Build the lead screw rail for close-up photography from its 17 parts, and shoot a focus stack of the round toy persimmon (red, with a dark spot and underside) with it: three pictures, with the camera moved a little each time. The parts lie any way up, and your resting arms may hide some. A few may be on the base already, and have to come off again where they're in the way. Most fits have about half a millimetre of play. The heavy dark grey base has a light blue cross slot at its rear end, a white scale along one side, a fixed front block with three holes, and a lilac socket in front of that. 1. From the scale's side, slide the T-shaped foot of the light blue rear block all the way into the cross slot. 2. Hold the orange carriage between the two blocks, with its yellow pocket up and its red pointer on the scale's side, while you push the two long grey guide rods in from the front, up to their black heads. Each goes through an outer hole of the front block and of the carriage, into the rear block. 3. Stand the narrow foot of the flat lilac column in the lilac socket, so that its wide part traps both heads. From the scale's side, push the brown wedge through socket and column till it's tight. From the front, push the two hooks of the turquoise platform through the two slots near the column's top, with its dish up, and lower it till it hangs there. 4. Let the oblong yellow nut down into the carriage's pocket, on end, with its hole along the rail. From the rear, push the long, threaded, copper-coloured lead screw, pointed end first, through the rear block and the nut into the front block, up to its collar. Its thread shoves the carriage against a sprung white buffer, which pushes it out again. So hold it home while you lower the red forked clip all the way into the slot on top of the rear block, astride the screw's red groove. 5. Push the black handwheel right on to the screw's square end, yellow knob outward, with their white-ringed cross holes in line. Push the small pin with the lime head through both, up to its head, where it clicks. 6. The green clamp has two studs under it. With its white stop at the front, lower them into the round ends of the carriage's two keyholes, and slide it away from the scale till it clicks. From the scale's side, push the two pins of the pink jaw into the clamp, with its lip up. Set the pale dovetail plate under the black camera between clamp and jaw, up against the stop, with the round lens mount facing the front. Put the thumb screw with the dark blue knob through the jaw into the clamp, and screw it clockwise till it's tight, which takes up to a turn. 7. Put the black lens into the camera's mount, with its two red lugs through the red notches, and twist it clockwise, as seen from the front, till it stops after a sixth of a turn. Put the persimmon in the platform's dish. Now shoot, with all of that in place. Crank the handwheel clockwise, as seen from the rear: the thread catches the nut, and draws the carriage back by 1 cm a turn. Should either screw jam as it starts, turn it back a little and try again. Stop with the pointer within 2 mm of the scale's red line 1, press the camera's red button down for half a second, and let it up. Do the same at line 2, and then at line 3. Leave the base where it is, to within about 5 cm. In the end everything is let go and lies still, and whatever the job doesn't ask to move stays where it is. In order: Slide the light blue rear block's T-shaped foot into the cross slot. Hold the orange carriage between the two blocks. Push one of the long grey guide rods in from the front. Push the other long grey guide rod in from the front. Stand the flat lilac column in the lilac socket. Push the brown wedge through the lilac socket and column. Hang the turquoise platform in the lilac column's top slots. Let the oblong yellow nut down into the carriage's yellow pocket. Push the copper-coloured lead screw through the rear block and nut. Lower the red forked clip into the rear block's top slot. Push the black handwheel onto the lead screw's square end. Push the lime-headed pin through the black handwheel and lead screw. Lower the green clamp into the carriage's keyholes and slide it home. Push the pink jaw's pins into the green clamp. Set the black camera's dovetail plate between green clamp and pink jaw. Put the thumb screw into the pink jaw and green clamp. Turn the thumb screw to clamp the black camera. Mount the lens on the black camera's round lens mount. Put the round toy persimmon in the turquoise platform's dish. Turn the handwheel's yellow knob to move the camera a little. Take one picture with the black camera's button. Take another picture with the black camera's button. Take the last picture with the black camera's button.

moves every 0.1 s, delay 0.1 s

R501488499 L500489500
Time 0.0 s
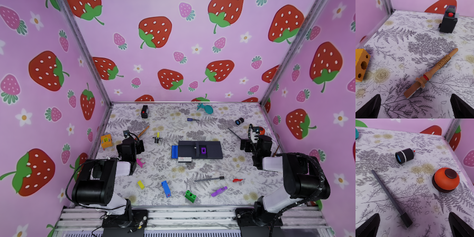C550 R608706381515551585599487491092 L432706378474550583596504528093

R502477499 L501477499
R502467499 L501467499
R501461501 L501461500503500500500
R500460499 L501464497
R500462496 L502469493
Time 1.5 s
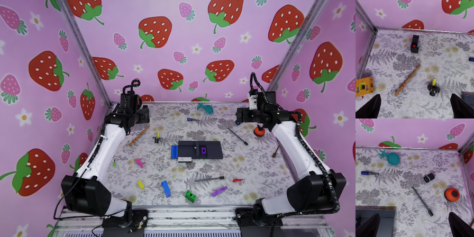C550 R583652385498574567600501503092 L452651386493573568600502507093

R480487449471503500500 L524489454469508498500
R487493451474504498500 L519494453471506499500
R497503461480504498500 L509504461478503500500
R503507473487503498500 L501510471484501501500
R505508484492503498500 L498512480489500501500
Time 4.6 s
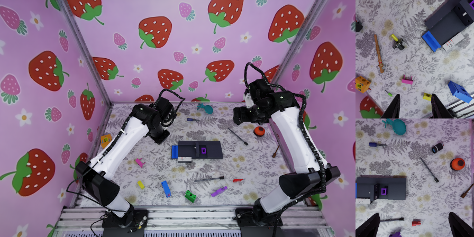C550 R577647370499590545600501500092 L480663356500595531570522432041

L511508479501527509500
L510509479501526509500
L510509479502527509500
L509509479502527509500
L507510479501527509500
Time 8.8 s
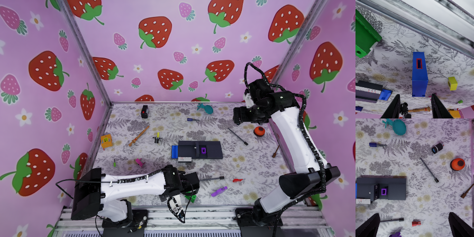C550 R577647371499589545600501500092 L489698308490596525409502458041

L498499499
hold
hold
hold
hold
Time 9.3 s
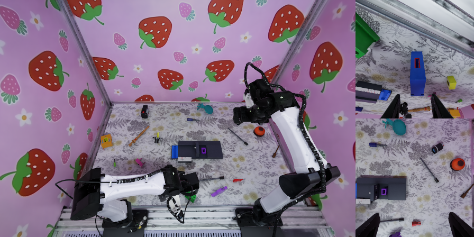C550 R577647371499589545600501500092 L489698308490596525409501459041

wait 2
L499503501
L498505503500498500500
L498508504
L498509504
L499510504
L499510504
L499510505
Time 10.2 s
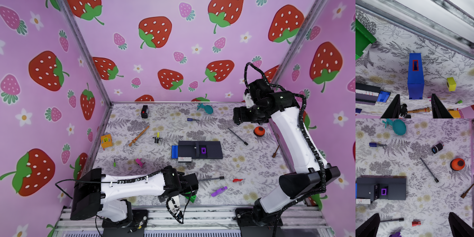C550 R577647371499589545600501500092 L488700308489596525409501459041

L500510505
L500511505
L500511505
L499512505
L500512505
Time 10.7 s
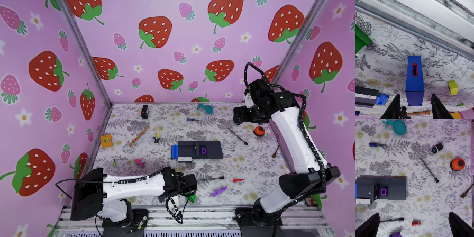C550 R577647371499589545600501500092 L487703308490596525409501459041

L500512506
L500513506
L500513506
L500513505
L500514505
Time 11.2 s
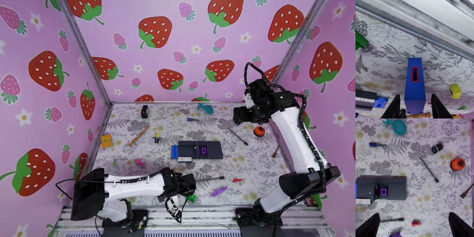C550 R577647371499589545600501500092 L487706309491596525409502459041

L499515505
L498514505
L500510504
L502506502500500500500
L502504502
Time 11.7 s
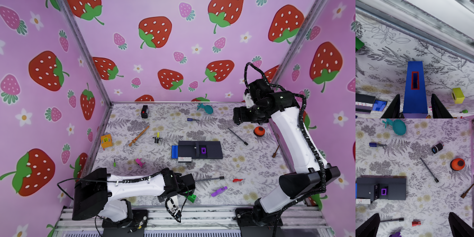C550 R577647371499589545600501500092 L487709310491596525409502459041

L501504502
L500504502
L501504502
L501504502
L500504501
L500503501
L499502501
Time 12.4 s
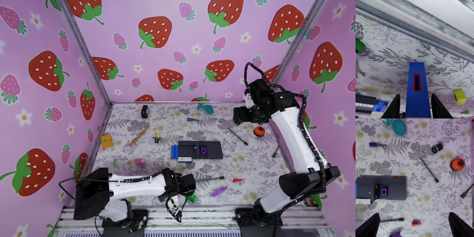C550 R577647371499589545600501500092 L487709310491596525409502459041

L499502501
L498501500
hold
hold
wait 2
L500500500500500500460
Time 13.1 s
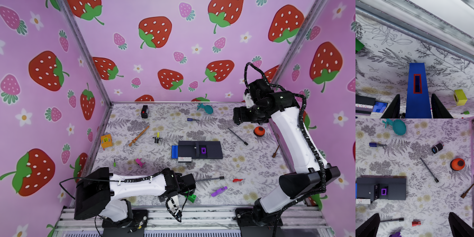C550 R577647371499589545600501500092 L487710310491596525409502459032

L500500500500500500460
L500500500500500500477
L500500500500500499477
L500500500500500499477
hold
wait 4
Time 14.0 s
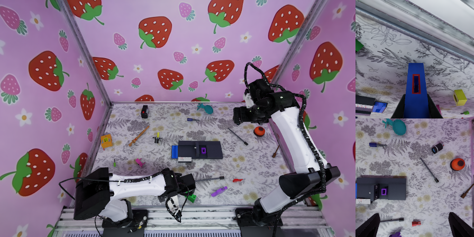C550 R577647371499589545600501500092 L487710310491596525409502459024

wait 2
L502486501
L504472501501500498490
L506465502504495494490
L508462504508490490490
L505473505511485488490
L501483508512482489490
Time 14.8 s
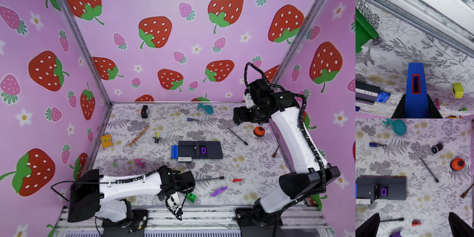C550 R577647371499589545600501500092 L488702311496596529412511453024

L503487509513480487490
L504489511514479486490
L507489512514479484490
L509488513514478483490
L511488514514478481490
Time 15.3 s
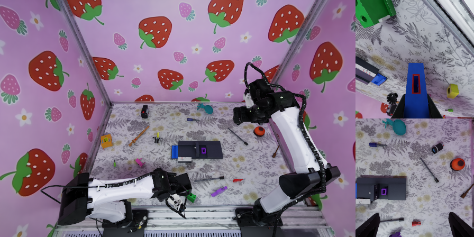C550 R577647371499589545600501500092 L487700314500591540427528437024

L512488514514478481490
L512488514514478480490
L513487514514478479490
L513486514514479478490
L513486514513479477490
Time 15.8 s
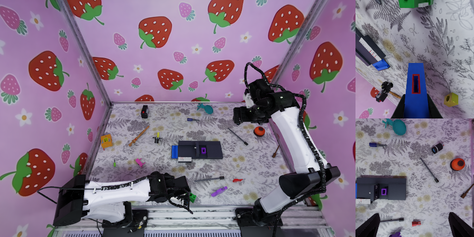C550 R577647371499589545600501500092 L488699317505585552451547427024

L514485514513479477490
L514485515513478476490
L515485514513479475490
L514486514513479475490
L514485514513479474490
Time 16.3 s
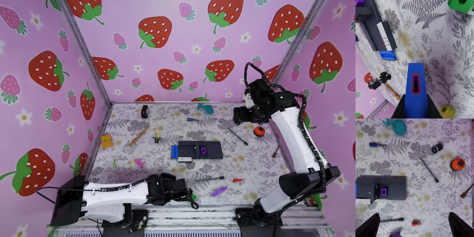C550 R577647371499589545600501500092 L490699321508578562479563425024

L515484514513479473490
L515484513512479473490
L514485513512480473490
L514485513512480473490
L513487513512480473490
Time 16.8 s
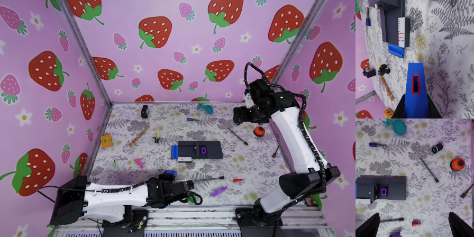C550 R577647371499589545600501500092 L491698324510569571511570430024

L514486512512481473490
L514487512512481472490
L514487511512481472490
L513487511512481471490
L513486511512481471490
